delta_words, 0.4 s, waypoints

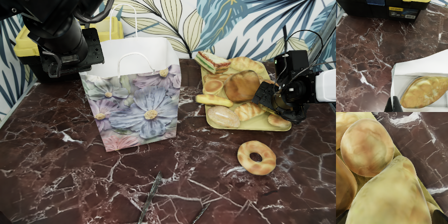R 340 456 441, 27 78 57, 82 12 -56, 90. L -184 258 368, -19 79 59, 95 -1 33, 2. Camera 511, 1 74 67, 100 -1 0

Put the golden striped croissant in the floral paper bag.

R right 1 down 4 away 3 tipnear 1 open 1 L close 2
